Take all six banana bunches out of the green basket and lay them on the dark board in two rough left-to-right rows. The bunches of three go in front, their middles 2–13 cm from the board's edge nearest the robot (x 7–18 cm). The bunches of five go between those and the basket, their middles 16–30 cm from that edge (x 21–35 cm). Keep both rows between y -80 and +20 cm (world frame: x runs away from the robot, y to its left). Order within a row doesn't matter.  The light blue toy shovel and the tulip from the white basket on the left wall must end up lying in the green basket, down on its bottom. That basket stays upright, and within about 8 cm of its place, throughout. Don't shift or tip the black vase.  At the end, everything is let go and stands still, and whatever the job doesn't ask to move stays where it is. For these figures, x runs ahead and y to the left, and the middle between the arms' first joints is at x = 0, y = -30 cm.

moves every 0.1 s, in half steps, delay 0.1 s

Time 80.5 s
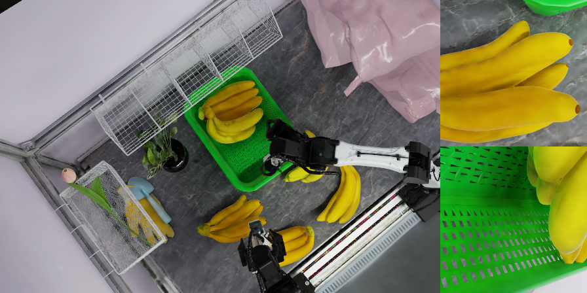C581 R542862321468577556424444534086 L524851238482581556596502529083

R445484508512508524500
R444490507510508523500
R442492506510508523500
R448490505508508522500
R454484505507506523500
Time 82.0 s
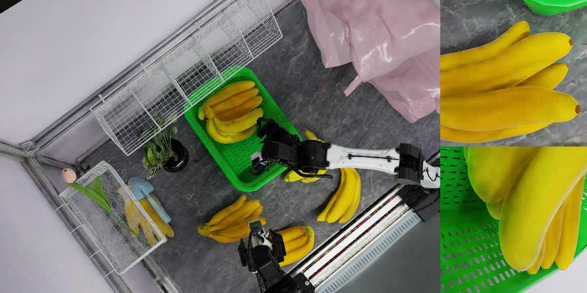C581 R534861322463569562433434534086 L524851238482581556596502529083

hold
hold
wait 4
R491516515500500497489
R481532531500500497489
R475544542498498496493
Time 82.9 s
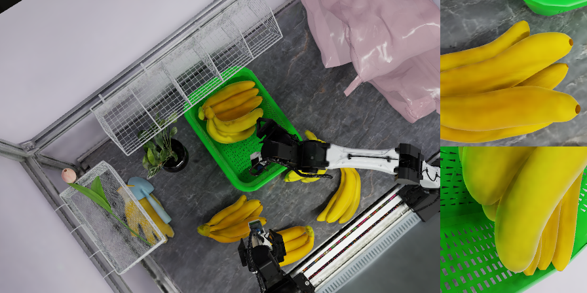C581 R532862322463569562433434533076 L524851238482581556596502529083

R476550547
R482530534
R479518524
R477512520
R477508513
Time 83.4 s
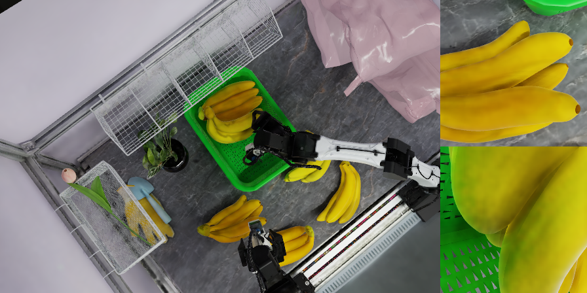C581 R530870330466570563431436534076 L524851238482581556596502529083

R481514511
R486518515
R489512514
R488510516
R489508514
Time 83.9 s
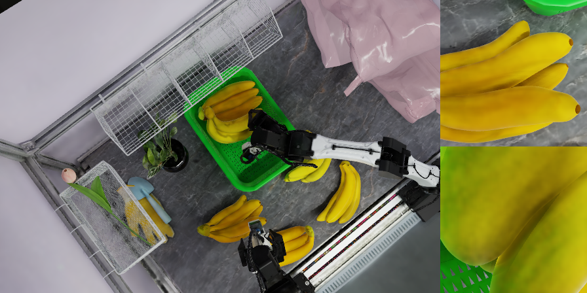C581 R528873332465570562431436534076 L524851238482581556596502529083

R488504509
R490508510
R489510511
R487512513
R488514516
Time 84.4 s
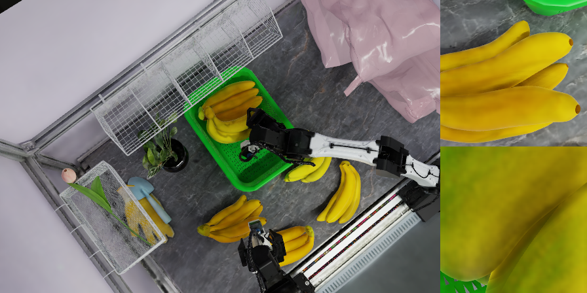C581 R526875333465570562431435533076 L524851238482581556596502529083

R491510511
R494504508
R495500504
R495500504
R495500504
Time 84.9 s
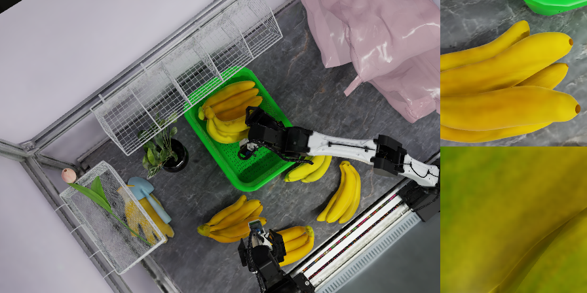C581 R526876334464570562431435533076 L524851238482581556596502529083

R496500502
hold
hold
hold
hold
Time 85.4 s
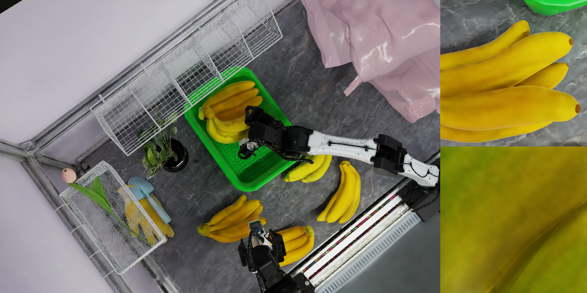C581 R525876335463570561432435533076 L524851238482581555596502529083

hold
R500500500501500498460
R500500500501500498460
R502500501501500498460
R503502500501500498463
